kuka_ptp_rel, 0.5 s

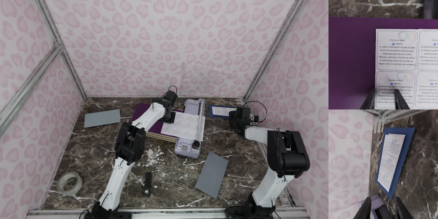R joints -3 105 56 15 10 82, 495 -359 106, 80 -22 -56, -59 -11 -80, 35. L joints -31 139 126 -55 -4 -14, 491 33 77, 34 -12 -93, -27 -96 3, 29. Camera -112 101 889, 65 -5 -76, -5 -100 3

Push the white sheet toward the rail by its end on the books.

R: PTP_REL {A1 -0.17, A2 0.35, A3 0.63, A4 -0.57, A5 -0.21, A6 0.07}
R: GRIP(35.2)
L: PTP_REL {A1 -0.03, A2 -0.05, A3 0.20, A4 -0.05, A5 -0.19, A6 -0.11}
L: GRIP(28.8)
